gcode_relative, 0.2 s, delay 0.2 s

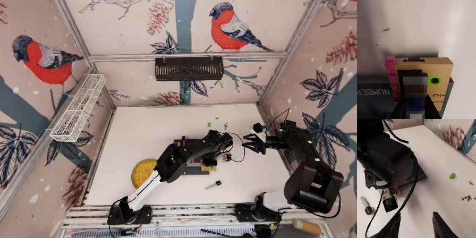R 285 -271 206, 37 78 -51, 90 -43 -1, 39. L 246 -92 41, -1 7 -100, -100 2 1, 24. Camera -119 63 883, 64 0 -77, -2 -100 -1

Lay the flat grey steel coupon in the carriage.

T1 G91 G1 X11.8 Y6.8 Z-1.1 A-0.8 B1.7 C-5.7 S45.0
T2 G91 G1 X2.8 Y-0.2 Z2.9 A0.0 B-0.6 C0.0 S39.0
